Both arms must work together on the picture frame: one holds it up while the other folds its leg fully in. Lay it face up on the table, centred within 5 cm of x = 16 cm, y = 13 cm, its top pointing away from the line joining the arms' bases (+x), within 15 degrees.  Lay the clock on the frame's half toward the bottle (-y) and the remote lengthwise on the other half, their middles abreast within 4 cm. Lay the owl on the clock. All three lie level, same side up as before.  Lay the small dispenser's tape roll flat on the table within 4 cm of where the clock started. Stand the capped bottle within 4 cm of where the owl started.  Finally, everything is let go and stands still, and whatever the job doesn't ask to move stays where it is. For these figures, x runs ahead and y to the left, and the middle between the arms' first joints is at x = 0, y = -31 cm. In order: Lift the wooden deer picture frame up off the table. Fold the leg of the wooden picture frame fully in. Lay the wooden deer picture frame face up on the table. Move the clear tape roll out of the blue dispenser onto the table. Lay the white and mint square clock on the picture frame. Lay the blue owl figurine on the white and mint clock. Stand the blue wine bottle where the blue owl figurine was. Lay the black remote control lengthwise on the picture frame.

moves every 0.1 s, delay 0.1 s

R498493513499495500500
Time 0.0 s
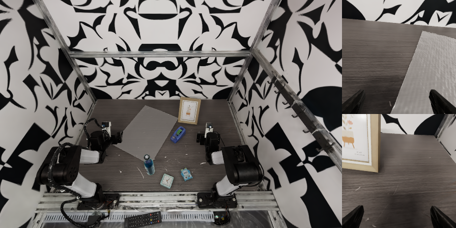C551 R560705378510546588599492493091 L408704378510543590599491493090

R496486526498489500500
R494480536498486500500
R492474545499481500500
R489476545496477500500
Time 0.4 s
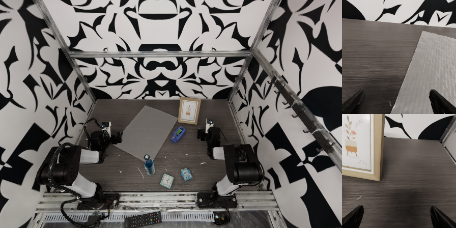C551 R560701386503546589600492500091 L408704378510543590599491493090

R488477545494473500500
R487475543494471500500
R486476539494470501500
R486479534493470501500
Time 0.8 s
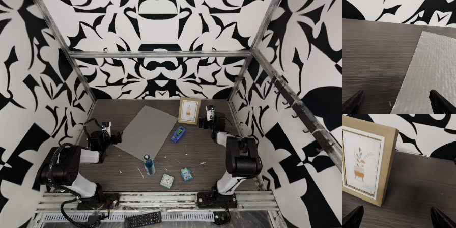C551 R559692400487547587598493519091 L408704378510543590599491493090

R486481529494470502500
R487481526494469503500
R487481522495469504500
R487480519496469504500
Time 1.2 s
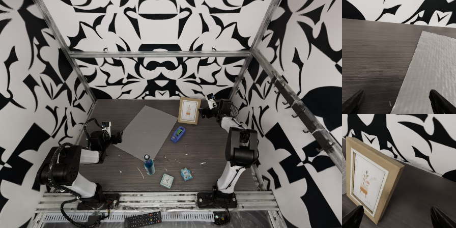C551 R557681416461549578588494547091 L408704378510543590599491493090

R486482514497470505500
R484483511498470506500
R483489506498471507500
R482495501497474507500
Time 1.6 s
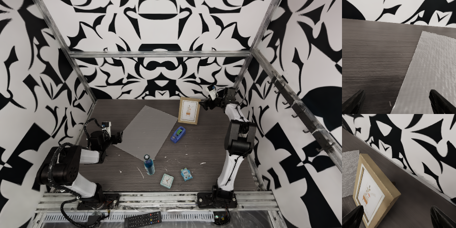C551 R556674425443547568575495566091 L408704378510543590599491493090

R483499496497478507500
R484502493496482507500
R486503493497485507500
R486503494497487506500
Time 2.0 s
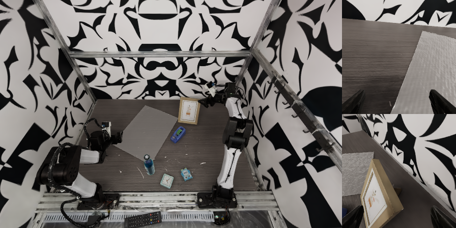C551 R552672428428544553559499581091 L408704378510543590599491493090

R486503495498487506500
R486503496498488506500
R488503496498489505500
R490503494498492505500
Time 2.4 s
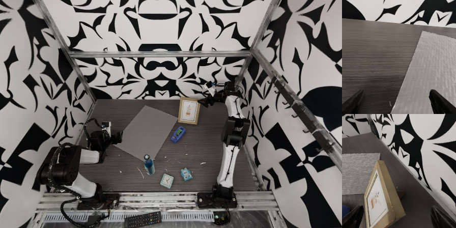C551 R550673429422542546551500586091 L408704378510543590599491493090

R491501493498494504500
R492500493498496504500
R492500494498496503500
R493500495498497503500
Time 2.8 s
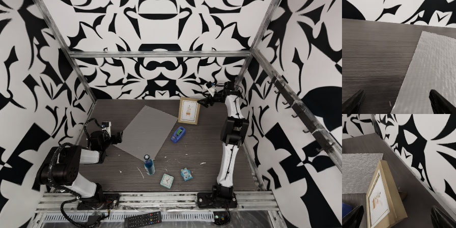C551 R549673428420541543548501588091 L408704378510543590599491493090

R494500496499497503500
R496500498
R498500500
R499501501
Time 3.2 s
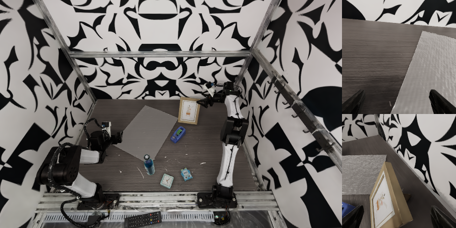C551 R548673427418539541546504589091 L408704378510543590599491493090

R500501501
hold
hold
hold
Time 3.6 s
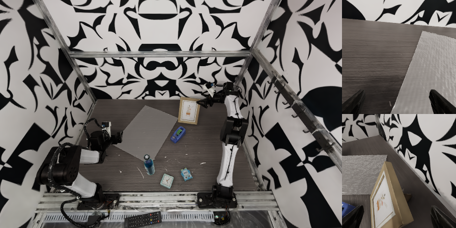C551 R548673427417539540545504589091 L408704378510543590599491493090

R492510504498501499500
R484521508497501499500
R477532511495502499500
R475542513492503498500
R484531498492504492488
R493515482493504486488
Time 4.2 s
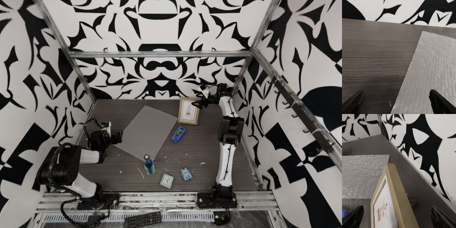C551 R539680428416540537543507590088 L408704378510543590599491493090

R502503481495504487493
R504483477499503486485
R503473475502502486485
R500476470501501486492
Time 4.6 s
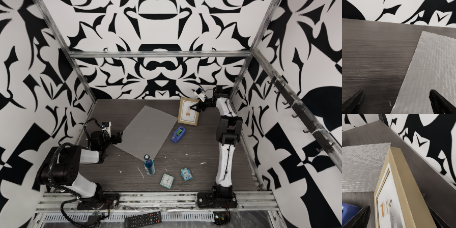C551 R537686423422552534546511588068 L408704378510543590599491493090

R499482477501500489500
R499487480501500491483
R501491482500501492484
R501493480499501492491
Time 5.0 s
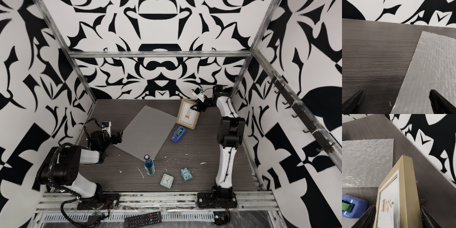C551 R536682418426557534546506589057 L408704378510543590599491493090

R500490483500501493500
R500488484500501493500
R500489484500501494500
R500488483500500494500
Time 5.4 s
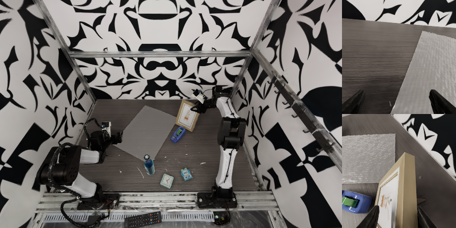C551 R536683414428562533546506589048 L408704378510543590599491493090

R500489483501500494500
R500489486501500495500
R501489489501501496500
R501489492501501497500
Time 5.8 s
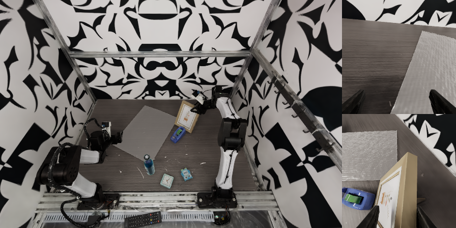C551 R536682411431564532546505589048 L408704378510543590599491493090

R501490492501501497460
R501490492501501498460
R501490492501501498471
R506495498503501495473
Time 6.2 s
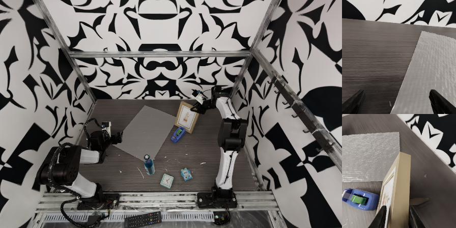C551 R534680409429564531545508589027 L408704378510543590599491493090

R508500504504501495475
R509504506503501496477
R508505506503501497478
R507505505502501497478
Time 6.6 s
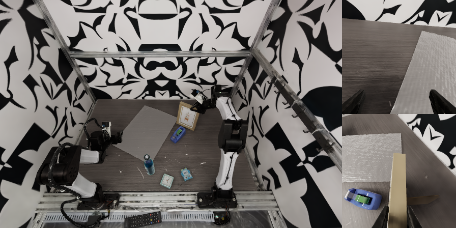C551 R533678408430564531545506589022 L408704378510543590599491493090

R507505505502501497490
R506505505502501497490
R505506504
R504506503
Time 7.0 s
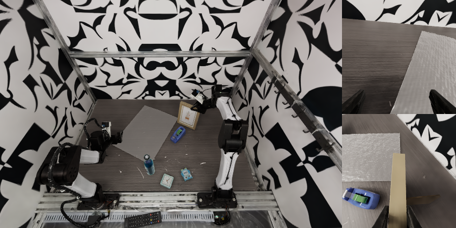C551 R534678408431564533545503589022 L408704378510543590599491493090

R502506501
R501506499
R499507498496501501490
R499506498496501501490
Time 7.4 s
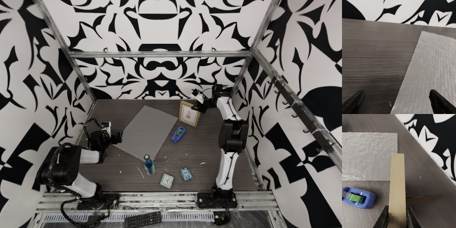C551 R535677410432564535545500589021 L408704378510543590599491493090

R499506498496501501490
R497492494494501501490 L509496508503502507500
R496477491493502502490 L517493516506504513500
R496476491493502502490 L516492516506504513500
R492463491494504505490 L515488520508504515491
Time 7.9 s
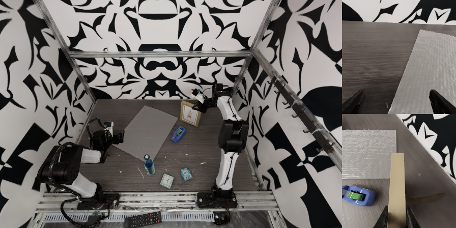C551 R537677410436568535547500588020 L412705379511543590599497490090

R487451491496504510490 L514484522510503517491
R484445492497504512490 L514484522510503516495
R479434494501506514490 L518484522511504516495
R476428494502508516490 L516484522511503517495
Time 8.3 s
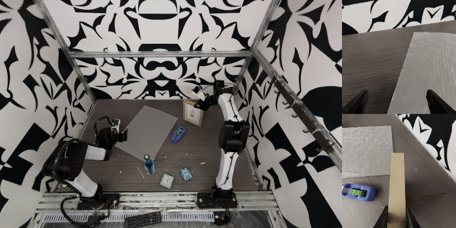C551 R539673409440572536552501585020 L417703383510540591598510485082

R475425492503509517490 L517484522511503517500
R475428492505506515490 L511486517509501512495
R474431491508501514490 L503489511507500508495
R469424491509502516490 L506489512507500509500
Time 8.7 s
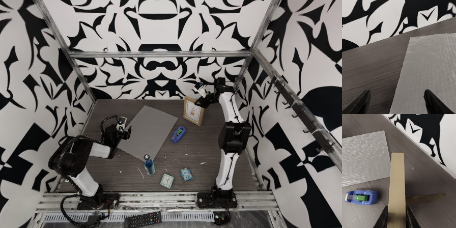C551 R539667410443572541563506577020 L423700388509535593595526481074

R470431491508501515490 L507491511506500507500
R465422491508504517490 L515489515508502511500
R468426491509502516490 L511490512507501508500
R471431491510500515490 L506491510506500506500
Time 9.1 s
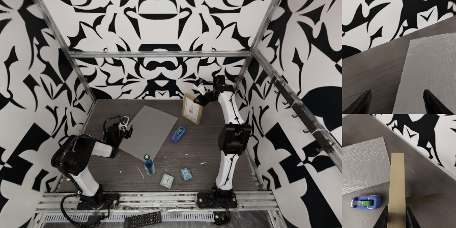C551 R537662410444570544568509573020 L426699390508532594592534481073

R471427490510501515490 L507490511506500507500
R474433491510499514490 L506490510505500505494
R465425490509502517490 L515489514507502509494
R466428489510500517490 L512491511506501508500
